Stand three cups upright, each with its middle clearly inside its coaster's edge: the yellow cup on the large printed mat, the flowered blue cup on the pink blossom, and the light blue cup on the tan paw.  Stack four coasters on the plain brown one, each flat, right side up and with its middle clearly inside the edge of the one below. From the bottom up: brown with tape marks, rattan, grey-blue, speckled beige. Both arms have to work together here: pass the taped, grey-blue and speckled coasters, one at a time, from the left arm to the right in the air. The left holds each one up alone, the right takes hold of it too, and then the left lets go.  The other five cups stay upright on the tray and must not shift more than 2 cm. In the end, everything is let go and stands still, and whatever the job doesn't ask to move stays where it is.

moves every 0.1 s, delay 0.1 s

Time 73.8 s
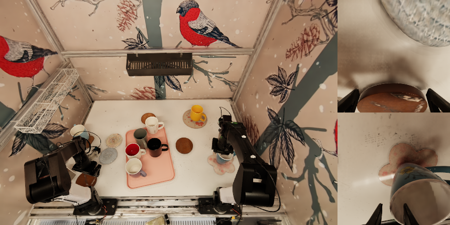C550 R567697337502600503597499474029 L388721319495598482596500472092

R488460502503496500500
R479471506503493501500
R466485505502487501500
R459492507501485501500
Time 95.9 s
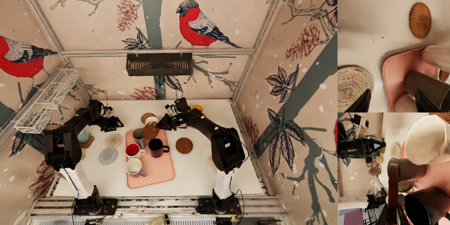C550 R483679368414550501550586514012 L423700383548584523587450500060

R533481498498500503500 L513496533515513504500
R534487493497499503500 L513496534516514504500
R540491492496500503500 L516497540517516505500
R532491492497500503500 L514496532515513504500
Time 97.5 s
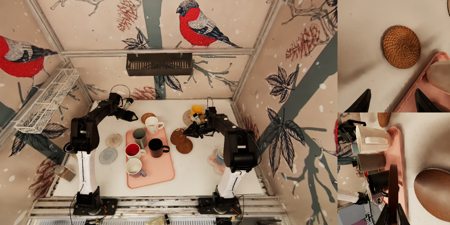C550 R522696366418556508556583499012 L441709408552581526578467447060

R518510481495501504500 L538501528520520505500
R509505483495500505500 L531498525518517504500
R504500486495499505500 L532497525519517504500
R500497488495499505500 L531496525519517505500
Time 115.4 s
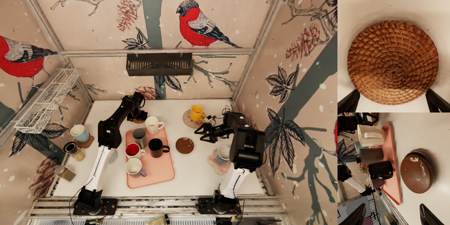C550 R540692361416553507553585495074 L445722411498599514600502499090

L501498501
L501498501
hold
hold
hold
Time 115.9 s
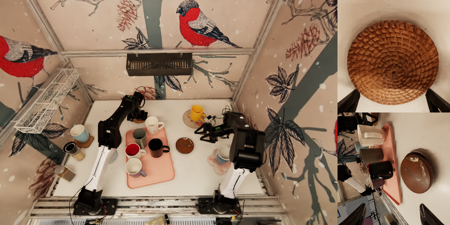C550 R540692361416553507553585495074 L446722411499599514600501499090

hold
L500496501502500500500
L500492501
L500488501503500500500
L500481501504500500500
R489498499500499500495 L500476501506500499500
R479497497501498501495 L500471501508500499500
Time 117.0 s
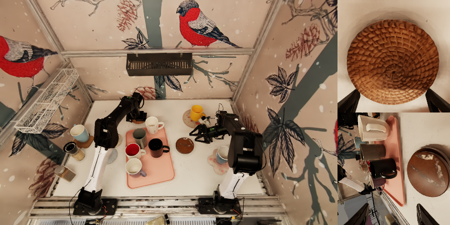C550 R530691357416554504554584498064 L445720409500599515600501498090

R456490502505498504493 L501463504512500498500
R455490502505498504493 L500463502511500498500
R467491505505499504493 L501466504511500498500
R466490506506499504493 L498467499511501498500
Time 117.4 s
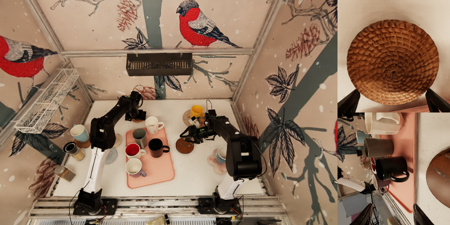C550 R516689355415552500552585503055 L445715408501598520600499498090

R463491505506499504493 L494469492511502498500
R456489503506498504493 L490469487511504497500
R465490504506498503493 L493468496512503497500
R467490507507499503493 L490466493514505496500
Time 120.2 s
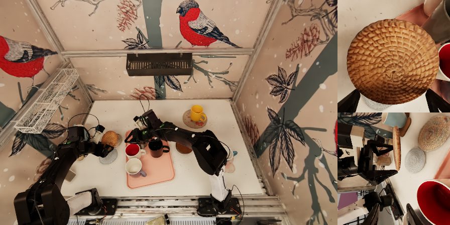C550 R443682345412545486539586532037 L411696348532582548590490458090

R474495512507503505500 L506499483505509497500
R476494512507503505500 L506500485504507497500
R477495512507503505500 L506500487504506497500
R477496511506503505500 L506499488504506497500
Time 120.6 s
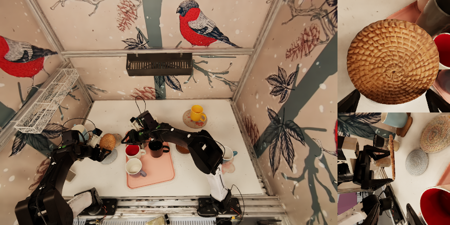C550 R439683345412545486539586533037 L410696343535580548588490453090

R477497510506503505500 L506499488504506497500
R477497510506503505500 L506499488504506497500
R478495511506503505500 L506500488504505497500
R480494511506503505500 L507500491504504497500
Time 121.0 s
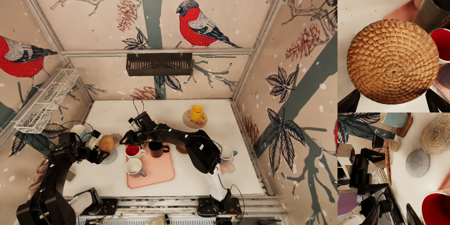C550 R436684345412546486540586532037 L409696341537579549587490451090

R483492511506503505500 L508500494503504497500
R485493511506503505500 L508500496503504497500
R485493511506503505500 L508500497503503497500
R485493510506503505500 L507500498503502497500
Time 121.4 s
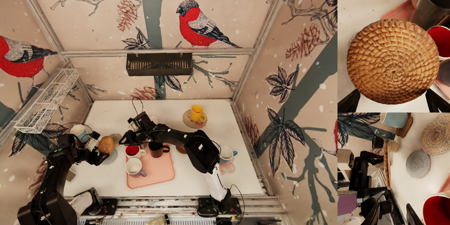C550 R435684345412546487540586532037 L409696339538579549586490449090

R487493509506502505500 L507500498502502497500
R491494506505501504500 L505499499502502498500
R495494505503501503500 L503498500
R498496503 L502499500
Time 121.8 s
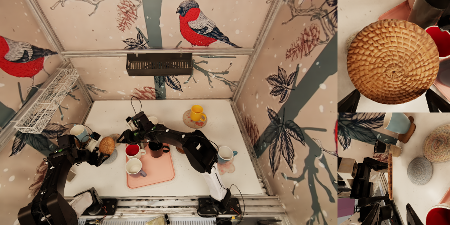C550 R432683347410543490537586536037 L410696339540578549585489448090

hold
hold
hold
hold
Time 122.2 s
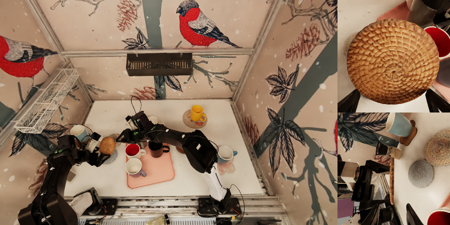C550 R431682348410542491536586537037 L411695339541577549584489447090

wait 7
R494503498
R488504497500500498500
R484506496
R484506496
R488508497
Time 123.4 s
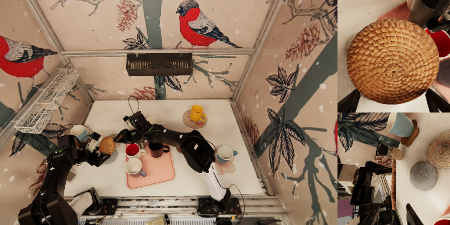C550 R428683347410542491536586537037 L411695339541577549584489447090

R491508499499502497500
R493507500499502497500
R493506499
R492506499
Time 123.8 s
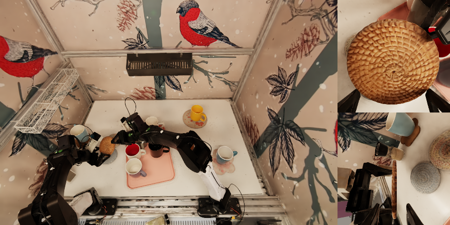C550 R424684347410543491537585537037 L411695339541577549584489447090

R493507499
R495507499
R498505499
R499503499500501499495
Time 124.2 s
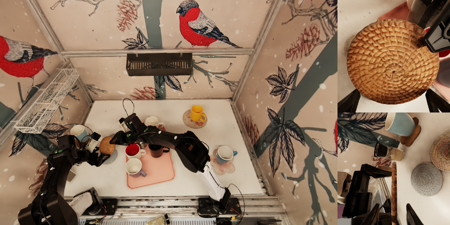C550 R422686347410543491537585537037 L411695339541577549584489447090

R500502499500501499495
R500501499500500499493
R500502499500500499493
R500502499500500499493
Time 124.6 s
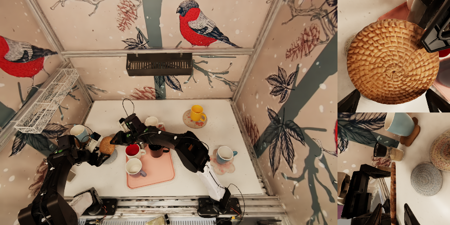C550 R422686347410543491538585537029 L411695339541577549584489447090

R500501499500500499493
R500501500500500499493
R500501500500500499493
R500500500500500500493
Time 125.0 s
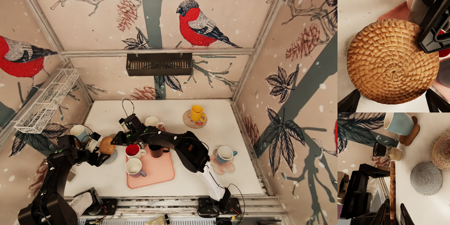C550 R422686346411544491538585536019 L411695339541577549584489447090

R500500501501500500493
R500501500501500500494
R500501500500500500495
R500501500500500500495
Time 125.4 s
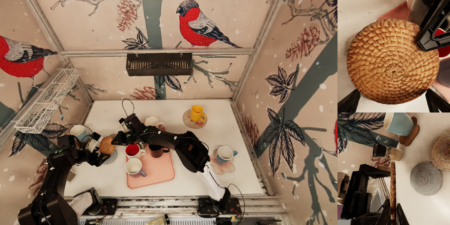C550 R422686347411544492539585536010 L411695339541577549584489447090

R500501500500500500495
R500499499500500501495
R500499499500500501495
R500500499499500500495
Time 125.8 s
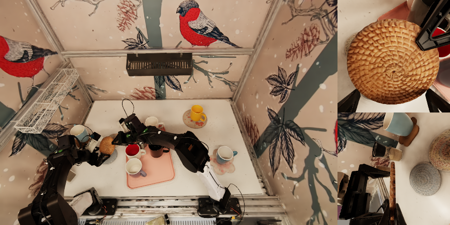C550 R422686347411545492539584537006 L411696339541577549584489447089

R500499499499500500507
hold
hold
hold
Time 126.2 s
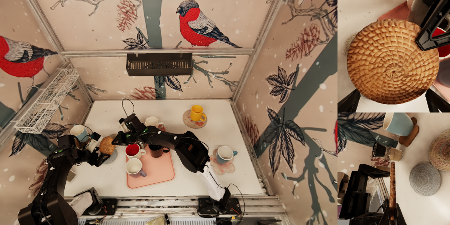C550 R422686347411545492539584537006 L411696339541577549584489447089

L500500500500500500514
hold
hold
hold
hold
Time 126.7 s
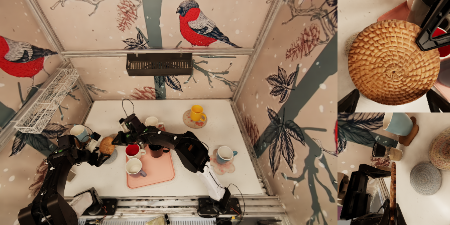C550 R422686347411545492539585536006 L411696339541577549584489447092

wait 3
R509494501 L496499493
R517488502 L491497486
R530482504 L491498484499497500500
R541475503 L495497486499496500500
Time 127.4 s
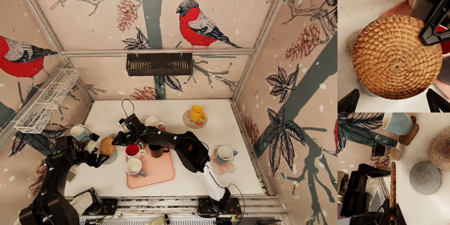C550 R423687346411545491540585536007 L408696337539578549585489449092

R546465507501501502500 L502498489499497499500
R548463508501502503500 L503503491496494498500
R548470506500502502500 L504508493494489498500
R549480503498501500500 L505510495492486498500
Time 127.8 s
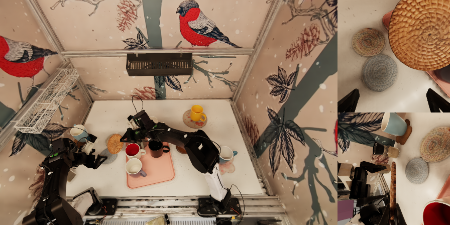C550 R436681349411545492541585534007 L407695335536577552588491453092

R536488501 L503507497494488498500
R537490500498500499500 L500507500494486499500
R541489500498501500500 L499508501494484499500
R549488500497501499500 L501510501493483499500
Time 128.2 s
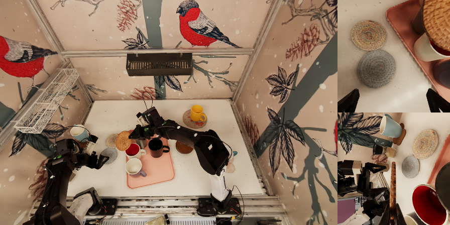C550 R447679351412546493542585531007 L409697334532580550592487463092

R539486501 L499507501495486500500
R538485502498501500500 L497507502495484500500
R540489499497501500500 L498507503495483500500
R547492497496501499500 L500508503494481500500
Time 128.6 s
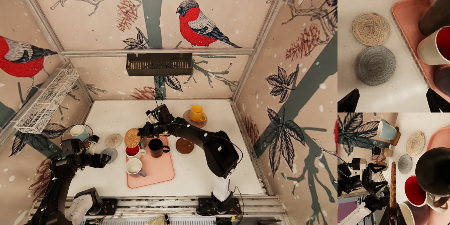C550 R459677353412547495544586527007 L410699334526583549595485474092

R538491497497501499500 L498506502496484500500
R539490498497501499500 L496506503496483501500
R540491496497500499500 L496507503495482501500
R547492495495500499500 L498507503495481501500
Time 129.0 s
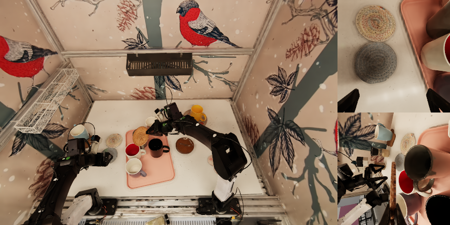C550 R470675355412548497546586523007 L411701334520586547598484488092

R538494495496500499500 L497506503496484500500
R538494494496500499500 L495507502496483501500
R540496491495499499500 L496508503495482501500
R546495492494500499500 L498510503494481501500
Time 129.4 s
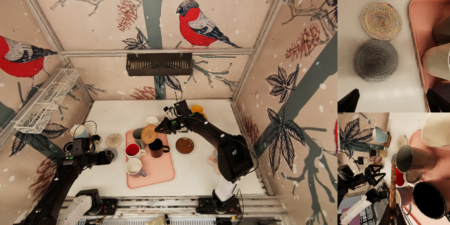C550 R482674358413549499548586520007 L413702335514588546599484501092

R538494492495500500500 L497508502496484501500
R537497492495500500500 L495506503496483501500
R537498491496499500500 L496506503496482501500
R543500492495499500500 L498507504495481501500
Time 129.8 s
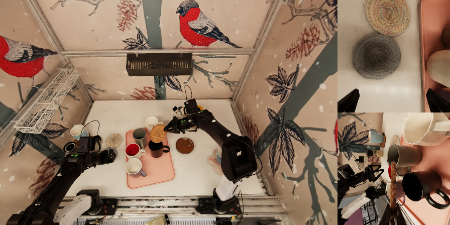C550 R494675359414551499550585515007 L414705335509591540598484515092

R534498493496500501500 L497503504497485502500
R532502492496499501500 L496501506498484502500
R531507493495499501500 L496499507499483502500
R536513494494500501500 L498500508498481502500
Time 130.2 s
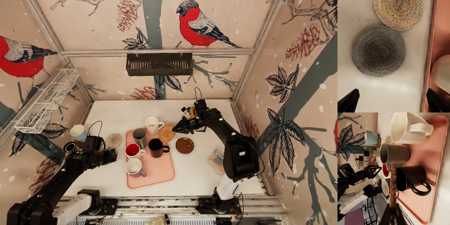C550 R505677360415552501552585512007 L414708334504594534595486528092

R529512495494500501500 L497498508499484502500
R526517494493500501500 L496497508499484502500
R525521493492500502500 L496498508499483502500
R530527494491501502500 L498500507497482502500
